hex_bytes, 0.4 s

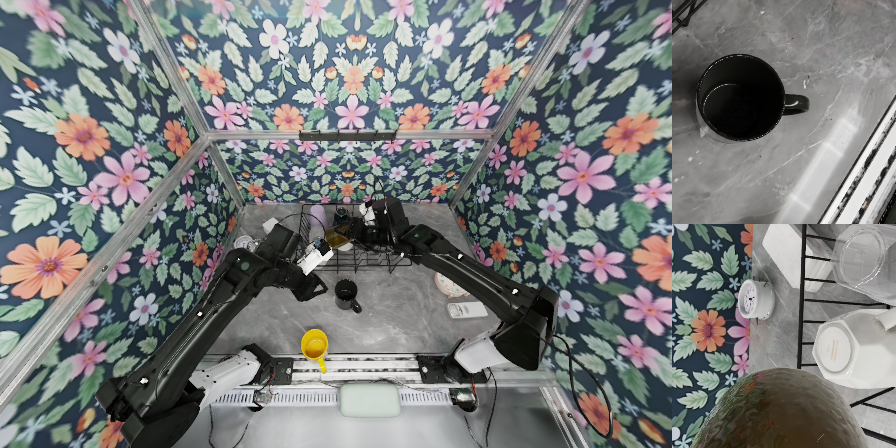R 25 527 388, -74 53 42, 61 79 6, 67. L -46 543 225, 60 79 12, 58 -33 -75, 38. Camera 801, 0 77 63, 100 0 0

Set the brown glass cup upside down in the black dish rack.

88D8A18D14B87DE6D7B846418378A89895F184795F
